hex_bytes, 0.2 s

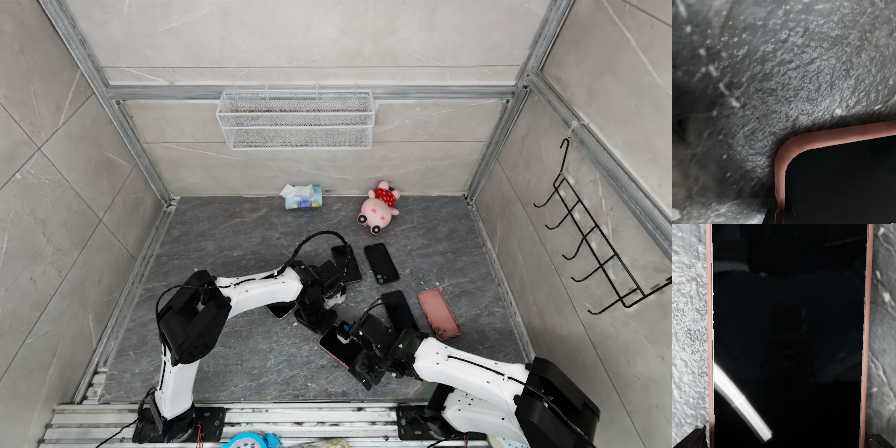R 77 862 253, -27 94 21, 62 0 79, 73. L -35 867 333, 21 96 -18, 77 -27 -58, 3. Camera 888, 0 77 64, 100 0 0

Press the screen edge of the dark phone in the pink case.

8008008008008008003447F880D7C676D81E805DE5
